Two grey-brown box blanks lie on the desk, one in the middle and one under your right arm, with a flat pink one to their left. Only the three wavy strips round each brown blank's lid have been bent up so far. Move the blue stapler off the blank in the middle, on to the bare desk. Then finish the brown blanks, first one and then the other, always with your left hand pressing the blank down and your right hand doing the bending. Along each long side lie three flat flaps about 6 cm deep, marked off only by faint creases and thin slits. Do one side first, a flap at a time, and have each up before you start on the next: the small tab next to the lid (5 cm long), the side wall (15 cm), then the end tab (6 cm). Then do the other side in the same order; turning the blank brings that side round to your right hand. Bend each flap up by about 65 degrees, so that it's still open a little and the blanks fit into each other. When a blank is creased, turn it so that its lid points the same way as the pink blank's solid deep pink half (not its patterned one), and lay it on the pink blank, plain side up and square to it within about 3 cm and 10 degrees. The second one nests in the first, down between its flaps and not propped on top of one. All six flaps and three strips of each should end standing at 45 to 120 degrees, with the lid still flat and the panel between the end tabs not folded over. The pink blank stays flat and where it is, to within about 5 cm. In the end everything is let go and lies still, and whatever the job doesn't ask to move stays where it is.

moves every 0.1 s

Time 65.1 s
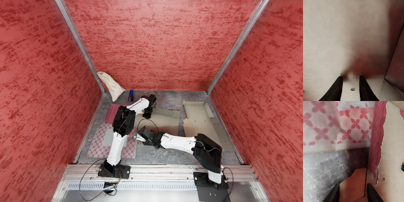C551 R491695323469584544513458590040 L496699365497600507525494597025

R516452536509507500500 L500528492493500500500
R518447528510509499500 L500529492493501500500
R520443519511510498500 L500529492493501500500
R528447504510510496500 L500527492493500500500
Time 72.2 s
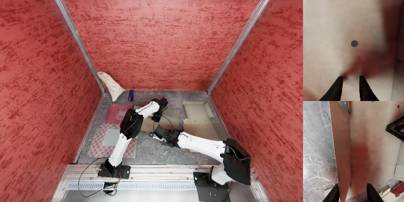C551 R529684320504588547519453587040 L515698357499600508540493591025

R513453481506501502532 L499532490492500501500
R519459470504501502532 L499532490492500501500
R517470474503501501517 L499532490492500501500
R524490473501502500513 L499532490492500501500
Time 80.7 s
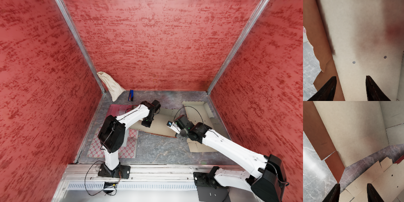C551 R553672321498592539552467579040 L495681341490598515532489594045

R496483502501506514500 L476492488511493499500
R498483503501507515500 L468495480511493500500
R496483501501505513500 L479491489510494498500
R496484501501506513500 L482497494511494497500
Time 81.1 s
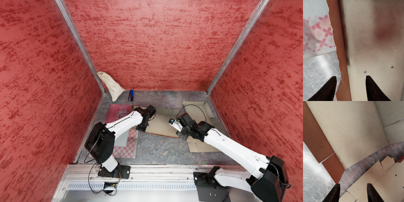C551 R554671323494592538559473576040 L485681334486597522527482595045

R496485501500506513500 L483505496510495498500
R497486502500507514500 L479512491508495499500
R497486500501505512500 L488504497507496498500
R496486500501505512500 L495503504507496497500
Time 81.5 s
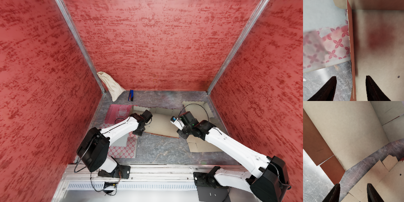C551 R555671324490593536566479572040 L478686330483595526524478595045

R496485499501504511500 L499505507507497496500
R496485500501505511500 L498509505505498497500
R496485500502504511500 L498508504504498497500
R495485499502503510500 L500504506504498497500
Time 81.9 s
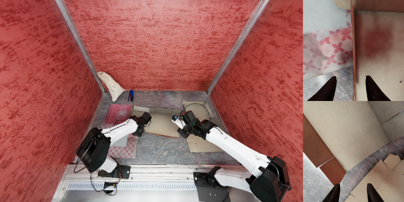C551 R556672325487593535570483569040 L477690330483594529523476594045

R495485498502502509500 L501500506504498497500
R495484499502502509500 L502501505503499497500
R496484499502503509500 L502502505502499497500
R496485500503503509500 L502505505502499497500
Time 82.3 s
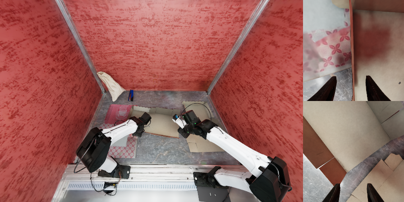C551 R556672325485593535572486568040 L477691331483594530522473594045

R496484499503503509500 L502505505
R495485499503502508500 L502504504
R495484499503501507500 L502503503
R494484498503501507500 L502502502
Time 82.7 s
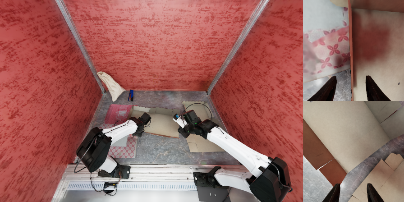C551 R556672325484592535574488566040 L477692331484594532521472594045

R495485498503500506500 L501502501
R495485498503500506500 L500502501
R496487498503500505500 L500502501
R497491499502500503500 L500502500
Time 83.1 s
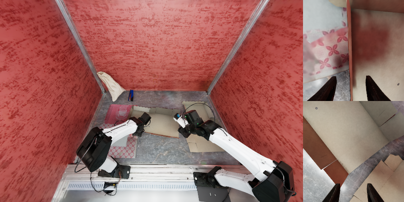C551 R555669325480591537575489566040 L477692332484593532521472594045

R498497500 L501501499
L502501499
hold
hold
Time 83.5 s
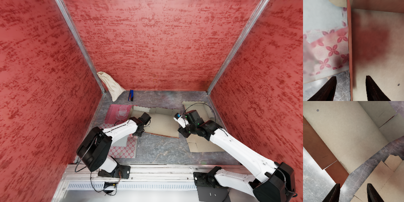C551 R555668325479590537575490565040 L477693332484594532521472594045

hold
hold
hold
hold
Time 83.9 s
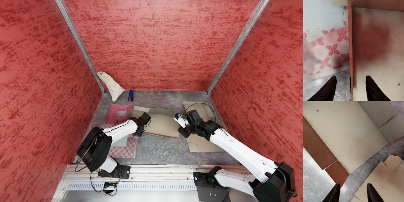C551 R555668325479590538575490565040 L477693332485594531521472594045

L503500501500500500479
L506500502500499500479
L505499502500499500465
L505497503501499500475
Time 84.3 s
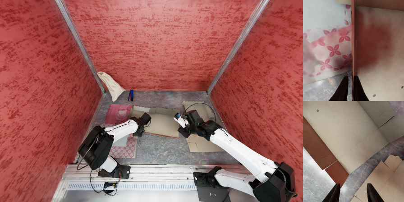C551 R555668325479590538575490565040 L477694331484594530520474594005

L505494504502499499493
L505494504
L505494504
L504495504
